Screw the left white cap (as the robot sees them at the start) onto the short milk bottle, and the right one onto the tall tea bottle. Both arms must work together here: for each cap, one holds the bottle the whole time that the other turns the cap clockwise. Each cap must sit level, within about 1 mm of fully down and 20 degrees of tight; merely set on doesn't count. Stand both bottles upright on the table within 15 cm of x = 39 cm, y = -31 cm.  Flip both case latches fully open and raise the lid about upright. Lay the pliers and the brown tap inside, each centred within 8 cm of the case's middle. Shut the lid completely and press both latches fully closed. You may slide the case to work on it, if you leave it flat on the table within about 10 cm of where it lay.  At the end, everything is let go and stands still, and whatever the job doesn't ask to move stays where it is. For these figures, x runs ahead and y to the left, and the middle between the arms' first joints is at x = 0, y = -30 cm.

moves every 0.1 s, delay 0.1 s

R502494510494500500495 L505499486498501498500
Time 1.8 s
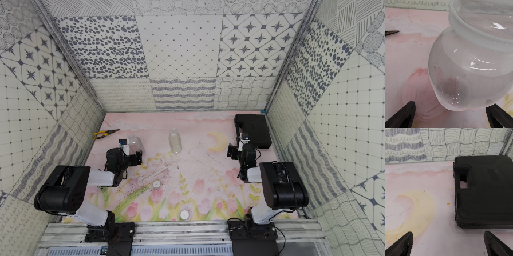C551 R561699383503541591600504495086 L417707376507552585600493496086

R504489521488500500495 L510499471496502497500
R503485524487500500490 L510497469496502496500
R505488526485500499490 L517496469493503494500
R505502523479500499490 L522499468489504492500
R505509519479500500490 L522504469488504492500
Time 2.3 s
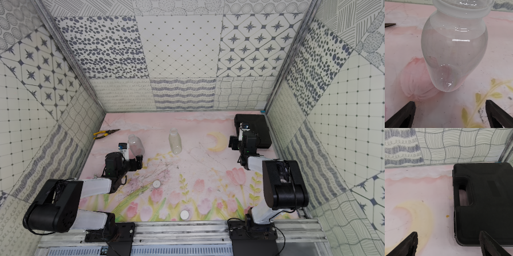C551 R562692393504549587600503494073 L420706368511555583599490494086

R506516521478499500490 L525508465484504492500
R506521519476499500490 L527512463481504492500
R505519520478499500490 L527510465481504492500
R504516521479499500490 L527504467482503492500
R505516521478499500490 L529501468482502493500
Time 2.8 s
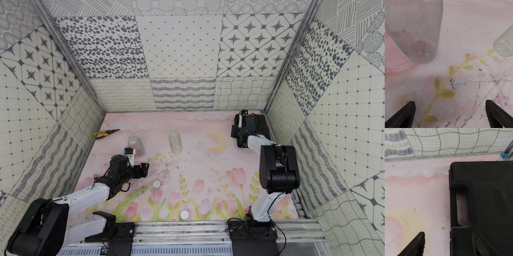C551 R564694407505566575600501492055 L431707355522567571597480489086

R506516521479499500490 L530498470483502493500
R506518518478499501490 L529498469482501495500
R505519514478498501491 L527499468481499496500
R504518513477498501495 L528498467481499497500
R502516503482498501500 L526498467482498499500
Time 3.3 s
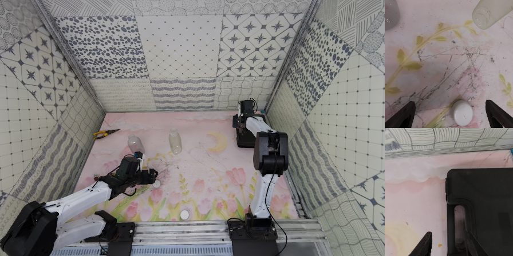C551 R567696421506579561600500491038 L445708343532579553595471486086

R500515492486498501500 L525499467482497501500
R499514484490498501500 L525501466481497503500
R499509489493499501500 L514501477486495503500
R500506494496499501500 L514500477487495504500
R500506495496499501500 L516500475487495505500
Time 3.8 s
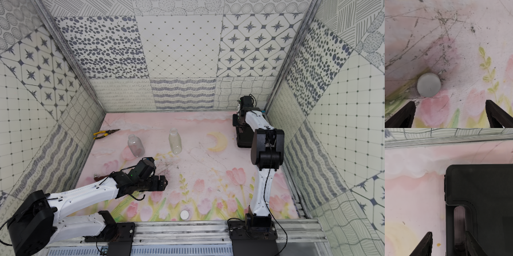C551 R567699421505585552600499492038 L457708331533588535594469489086

R500504497 L525498470486497506500
R500503499 L517498479489496505500
L515498479490494506500
L516499476489494508500
L524498469488496510500
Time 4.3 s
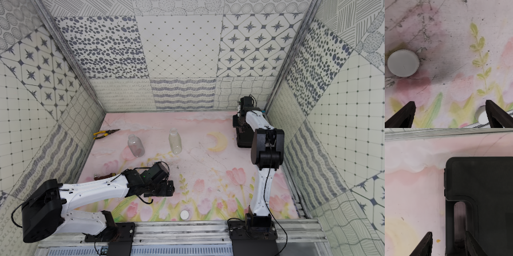C551 R567700420504587549600500492038 L467708321528593522596473493086

R500498501 L516498477491496508500
L513498478492495509500
L513499475491495511500
L520499471491496512500
L515499476493496510500
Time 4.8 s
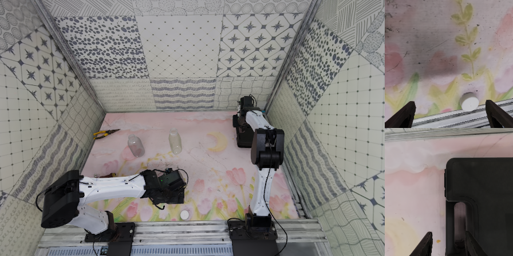C551 R567700420504587549600500493038 L478708311520597511598481495086

L508499479494495510500
L503499482494495511500
L505499483495496511500
L504499484495497510500
L500499486496497509500
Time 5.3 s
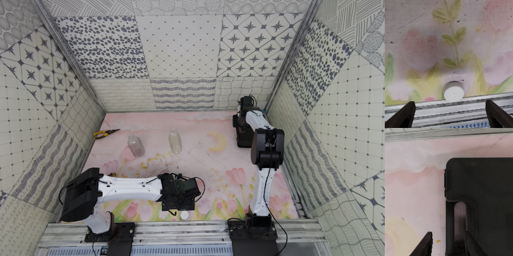C551 R567700420504587549600500493038 L486708304512599506599488497086

L497498488497497508500
L497498489497498508500
L498498490497498507500
L498499491497498507500
L497499491497498507500
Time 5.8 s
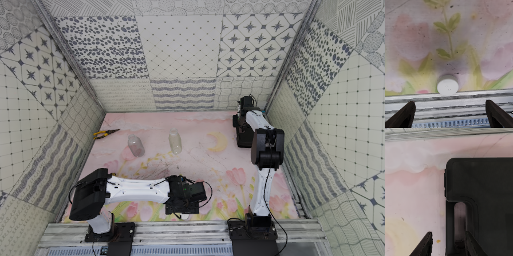C551 R567700420504587549600500493038 L489708300507600504600493499086

L495499492498499507500
L494499494498499506500
L492499496498499505500
L492499497499499505500
L493499498499499505500
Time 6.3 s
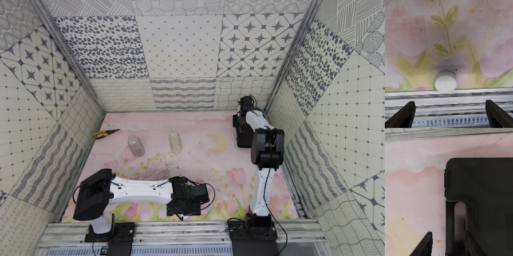C551 R567700420504587549600500493038 L490708299505600502600495499086

L493499498499499505500
L494499498499499504500
L495500498
L497500499
hold
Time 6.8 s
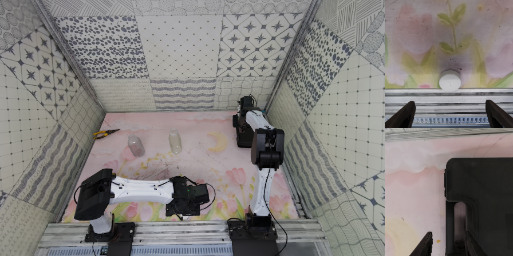C551 R567700420504587549600500493038 L489707298501600502600499500086

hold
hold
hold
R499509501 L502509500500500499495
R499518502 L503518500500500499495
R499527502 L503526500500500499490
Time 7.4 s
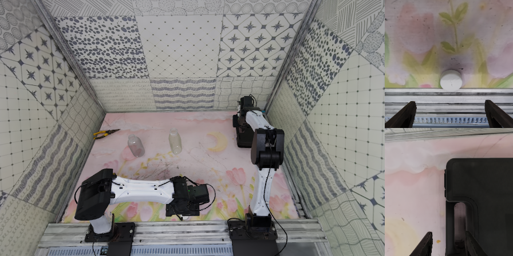C551 R567700420504587550600500493038 L489708298501600501600499500083

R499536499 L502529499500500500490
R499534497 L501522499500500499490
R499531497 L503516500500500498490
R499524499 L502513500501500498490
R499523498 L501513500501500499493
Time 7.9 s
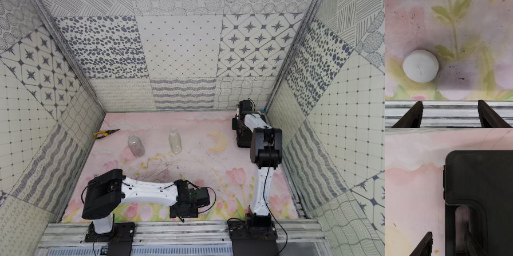C551 R567707421504586550600500493038 L490715298501600501600499500065

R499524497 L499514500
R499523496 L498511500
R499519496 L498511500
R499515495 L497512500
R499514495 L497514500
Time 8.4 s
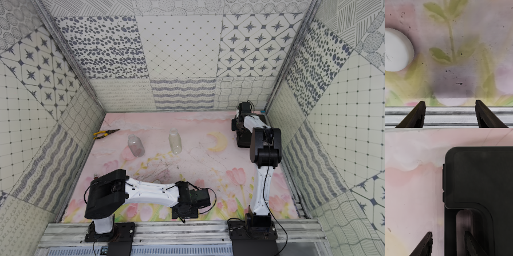C551 R567710422504586551600500493038 L490718298501600501600499500060

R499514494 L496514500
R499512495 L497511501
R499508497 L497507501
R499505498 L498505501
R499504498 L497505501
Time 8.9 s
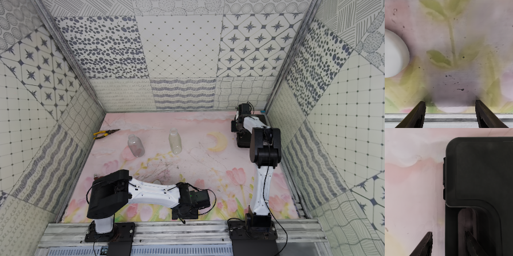C551 R567712421503586550600500493037 L490721298501600501600499500060

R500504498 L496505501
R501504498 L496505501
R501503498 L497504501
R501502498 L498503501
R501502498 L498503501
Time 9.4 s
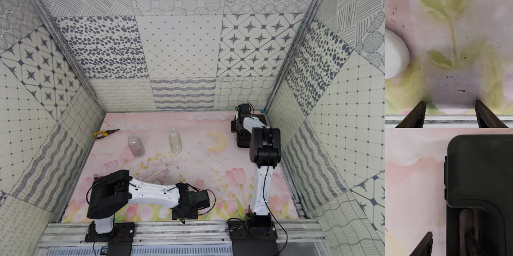C551 R567713421503587550600500493037 L490721298501600501600499500060

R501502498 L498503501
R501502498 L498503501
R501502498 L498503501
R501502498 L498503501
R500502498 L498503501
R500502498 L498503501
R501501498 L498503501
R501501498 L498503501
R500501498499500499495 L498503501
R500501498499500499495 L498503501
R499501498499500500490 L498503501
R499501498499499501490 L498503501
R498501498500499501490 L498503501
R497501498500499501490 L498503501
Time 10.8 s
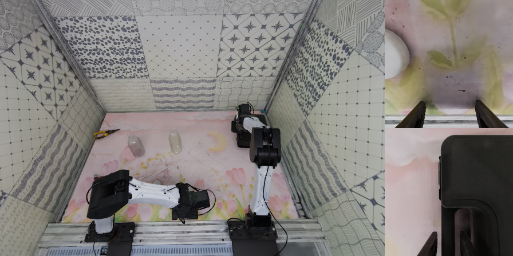C551 R568713421506586550600498492024 L490721298501600501600499500060

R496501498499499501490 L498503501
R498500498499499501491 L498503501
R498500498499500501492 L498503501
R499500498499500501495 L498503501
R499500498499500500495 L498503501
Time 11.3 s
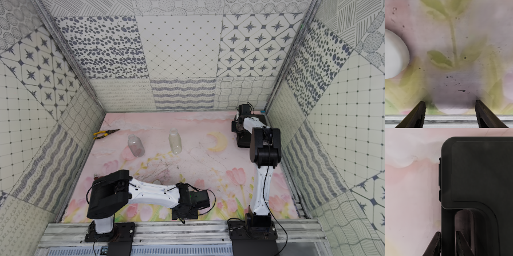C551 R568713421505586551600499492017 L490721298501600501600499500060

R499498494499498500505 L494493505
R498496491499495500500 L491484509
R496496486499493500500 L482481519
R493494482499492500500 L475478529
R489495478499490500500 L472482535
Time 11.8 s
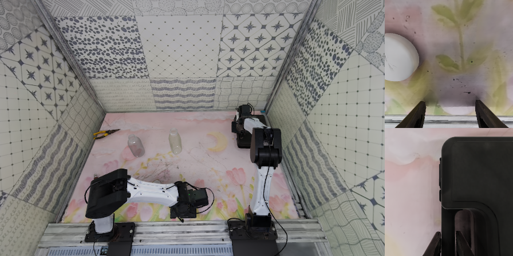C551 R568713420504586551600499495017 L487720300500600501600500501060

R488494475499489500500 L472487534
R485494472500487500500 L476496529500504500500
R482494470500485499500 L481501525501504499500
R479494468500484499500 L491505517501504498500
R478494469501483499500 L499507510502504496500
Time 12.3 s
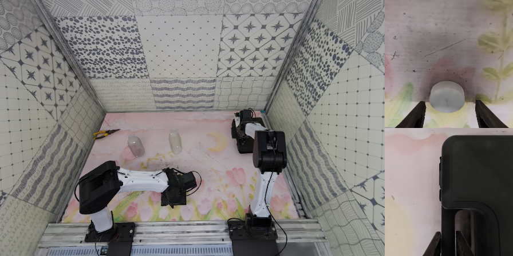C551 R564713409498587550600500505016 L476720312498600500600502503060

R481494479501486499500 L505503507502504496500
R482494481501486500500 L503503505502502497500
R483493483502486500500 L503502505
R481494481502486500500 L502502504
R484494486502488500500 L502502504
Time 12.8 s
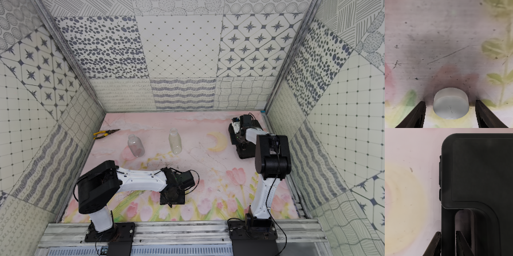C551 R560713400492587548598499518017 L476721313500600500600500501060

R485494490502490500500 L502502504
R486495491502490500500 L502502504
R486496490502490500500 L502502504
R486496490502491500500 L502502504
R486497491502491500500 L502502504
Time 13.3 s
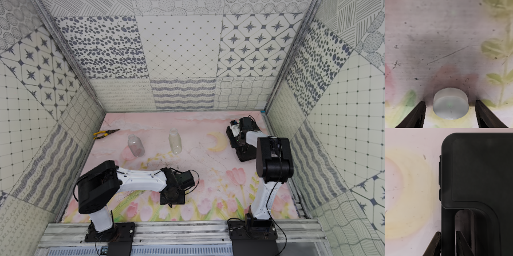C551 R558713395488587547597499525017 L476721313500600500600500501060

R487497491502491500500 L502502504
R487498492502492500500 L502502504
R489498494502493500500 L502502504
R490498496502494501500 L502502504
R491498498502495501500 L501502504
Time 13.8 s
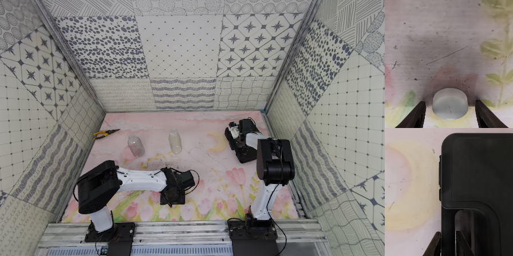C551 R556713393487587547596499529017 L476721313500600501600500500060

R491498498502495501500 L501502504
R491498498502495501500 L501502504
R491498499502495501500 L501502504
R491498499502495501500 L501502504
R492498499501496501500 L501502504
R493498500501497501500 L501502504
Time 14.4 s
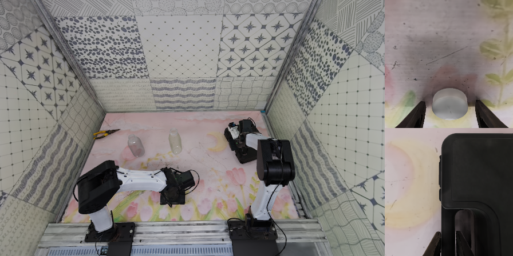C551 R556713392486587547595499531017 L476721313500600501600500500060

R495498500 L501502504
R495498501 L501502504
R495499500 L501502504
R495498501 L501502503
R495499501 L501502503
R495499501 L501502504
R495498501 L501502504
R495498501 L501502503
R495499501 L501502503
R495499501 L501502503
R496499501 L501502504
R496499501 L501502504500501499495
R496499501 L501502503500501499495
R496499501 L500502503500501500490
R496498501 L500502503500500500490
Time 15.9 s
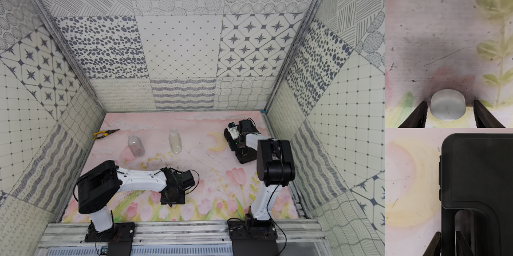C551 R555713392486587547595499532017 L476721313501600501600499500054

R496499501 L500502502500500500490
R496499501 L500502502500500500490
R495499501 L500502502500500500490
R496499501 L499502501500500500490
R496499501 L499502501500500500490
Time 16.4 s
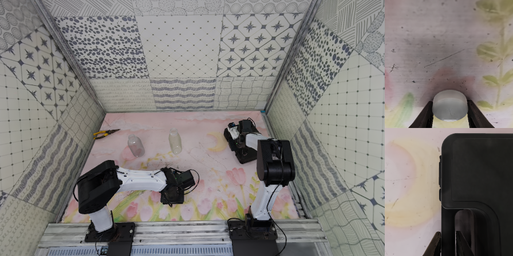C551 R555713392486587547595499532017 L476721314501600501600499500039

R496499501 L499502501500500500495
R496499501 L499502501500500500495
R496499501 L497490502500498500495
R496499501 L496478502500496500505
R495498501 L493467505500490500500
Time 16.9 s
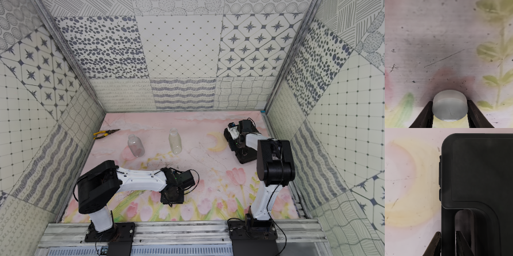C551 R555713392486587547595499532017 L476721314501600501600499500039

R496498501 L490457507500485499500
R496499501 L490451509501480498500
R496499501 L487451508501477498500
R496499501 L483453507500475499500
R496499501 L481454506499474500500
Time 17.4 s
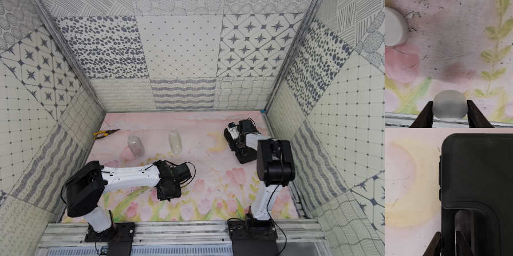C551 R555713392486587547595499532017 L473710317501600502598498519039

R496499501 L480454506499473500500
R496498501 L480454505500473500500
R496499501 L480454504500473500500
R496499501 L479454504499473500500
R496499501 L478454504499473500500
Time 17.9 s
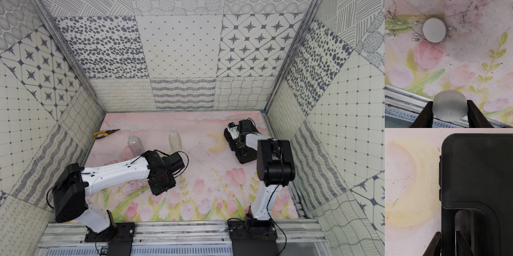C551 R555713392486587547595499532017 L467697320500600502588499548039

R496499501 L477455504499473500500
R496499501 L477455502499473500500
R496499501 L477455501499473499500
R496499501 L476454500499473499500
R496499501 L476454499499473499500
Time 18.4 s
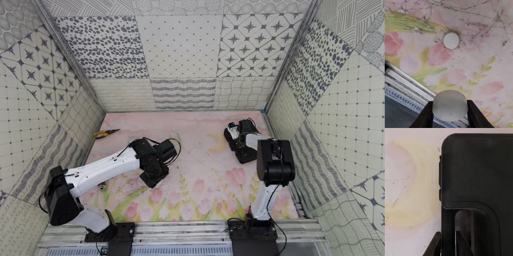C551 R555713392486587547595499532017 L460684325500600502568498574039

R496499501 L476454499499473500500
R496499501 L476456498499473500500
R496499501 L480467495498480500500
R496499501 L485478492498488500500
R496498501 L489485490499494500500
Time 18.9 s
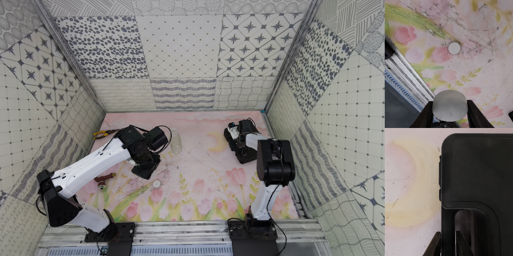C551 R555713392486587547595499532017 L455673328499600503544498590039

R496499501 L492486491499496499500
R496499501 L494486493500497499500
R496499501 L494486493
R496499501 L496488495
R496499501 L497492496
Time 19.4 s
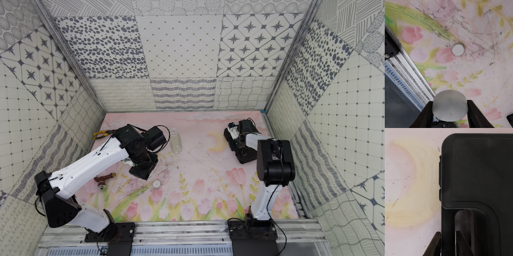C551 R555713392486587547595499532017 L453671326498600502540499592039

R496499501 L499497498
R496499501
R496498501
R496499501
R496499501
R496499501
R496499501
R496499501
R496499501
R496498501501498501514
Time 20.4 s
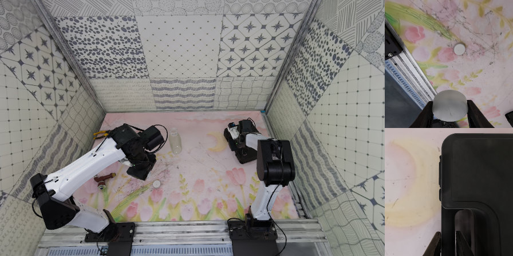C551 R555713392486587547595499532017 L452669325499600501539499592039

R496498501501498501514
R497495501501499501510
R502491502
R502486502
R502480503
R501470502
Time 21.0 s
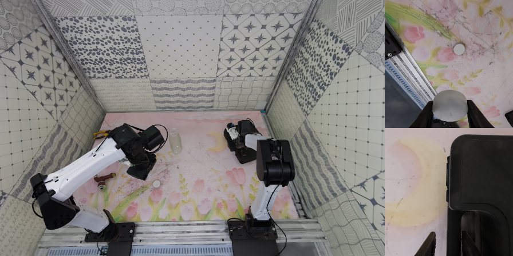C551 R554713391484587547594499534030 L452669326499600502539499592039

R501459504
R495451506506500500500
R490446508510500500500
R478448506516498501500
R470450506519497503500
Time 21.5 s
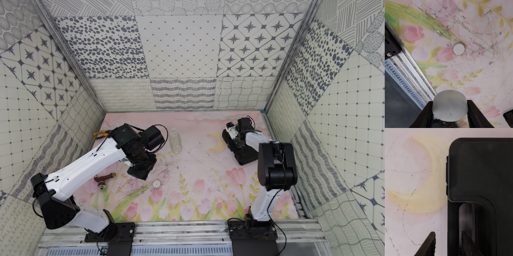C551 R551707387483589543593501537030 L452669326499600502539499592039

R466460504522498504500
R469468507524500504500
R474472512524501504500
R473469516526502505500
R472465520529503507500
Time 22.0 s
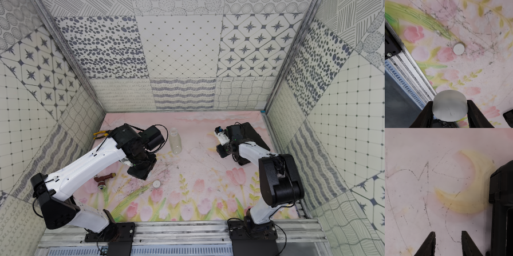C551 R534703378472582550587500549030 L452669326499600502539499592039

R472464521529503507500
R471462521529503509500
R469460523530504511500
R471459522529504512500
R469457521529504514500
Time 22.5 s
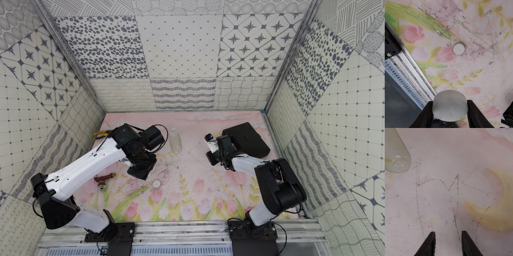C551 R518705372461571559582498557030 L452669326499600502539499592039

R468455522529504516500
R470456522527505516500
R468459520526504518500
R469461520524504518500
R471462519523505518500
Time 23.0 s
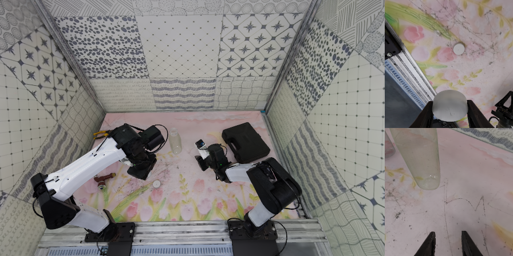C551 R503703368447554566577497564030 L452669326499600502539499592039

R482460522520507516500
R486458523519507516500
R489459522517507516500
R488464519515507515500
R490468518514507513500
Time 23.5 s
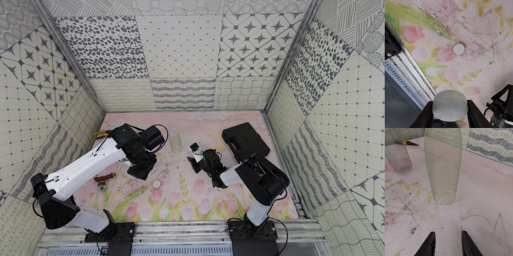C551 R493701367439541568574498567030 L452669326499600502539499592039

R493468519513507513500
R496467519513508512500
R497468519512508512500
R496469518511507512500
R496470518511507512500
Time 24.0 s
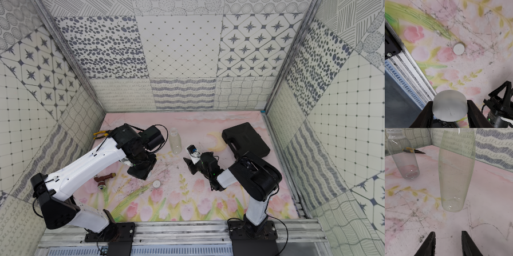C551 R489700366435534568572499569030 L452669326499600502539499592039

R499471519510508511500
R501470519510508510500
R504470520509509509500
R505471520508509509500
R505472520508509508500
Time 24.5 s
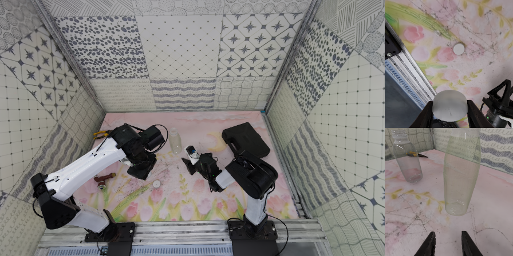C551 R487700365434531568572500570030 L452669326499600502539499592039

R505472520508509508500
R504474518508508508500
R503477515507506507500
R501482511505503505500
R500490506503501502500
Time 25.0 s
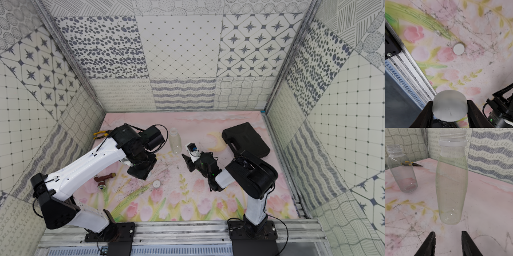C551 R487694369436523574576500565030 L452669326499600502539499592039

R500497503
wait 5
R500502499
R500502499
hold
hold
hold
R500502499499500500540
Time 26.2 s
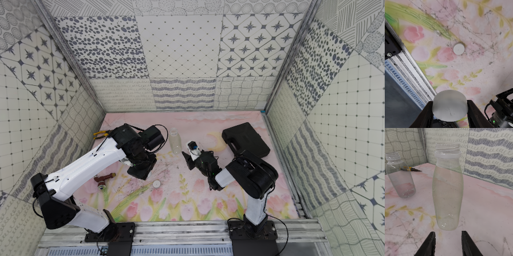C551 R488692370437521575577500564030 L452669326499600502539499592039

R500502499499500500540
R500501499499500500537
R500501499499500500517
R500501499499500500509
hold
